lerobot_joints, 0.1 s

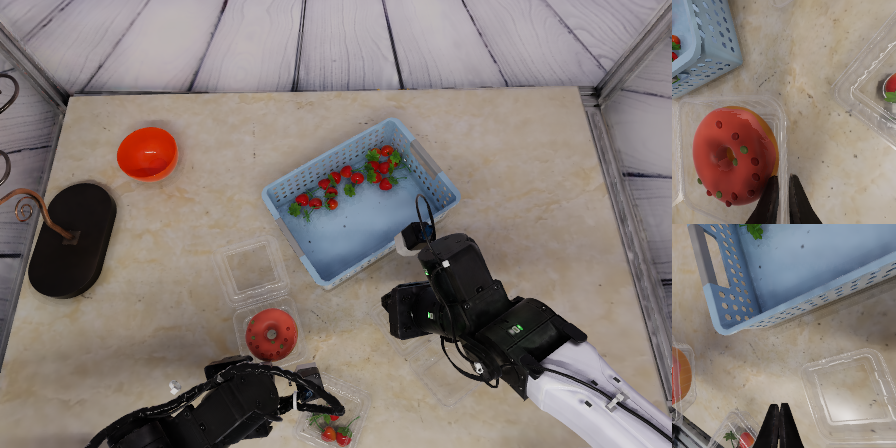R joints 33 85 55 -30 -15 28, 285 -79 120, 30 48 -83, 20 -88 -43, 0. L joints -53 65 38 -33 -11 28, 191 105 101, 46 -28 -84, -88 -25 -39, 7. Camera 156 7 761, 37 -1 -93, -2 -100 0
{"right_j1.pos": 32.9, "right_j2.pos": 85.0, "right_j3.pos": 55.5, "right_j4.pos": -30.2, "right_j5.pos": -15.4, "right_j6.pos": 28.2, "right_grip.pos": 0, "left_j1.pos": -53.1, "left_j2.pos": 64.9, "left_j3.pos": 37.6, "left_j4.pos": -32.7, "left_j5.pos": -11.1, "left_j6.pos": 27.8, "left_grip.pos": 7}

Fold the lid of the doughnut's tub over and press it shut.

{"right_j1.pos": 32.9, "right_j2.pos": 85.0, "right_j3.pos": 55.5, "right_j4.pos": -30.3, "right_j5.pos": -15.4, "right_j6.pos": 28.2, "right_grip.pos": 0, "left_j1.pos": -61.1, "left_j2.pos": 62.0, "left_j3.pos": 37.0, "left_j4.pos": -34.7, "left_j5.pos": -8.1, "left_j6.pos": 32.4, "left_grip.pos": 5}
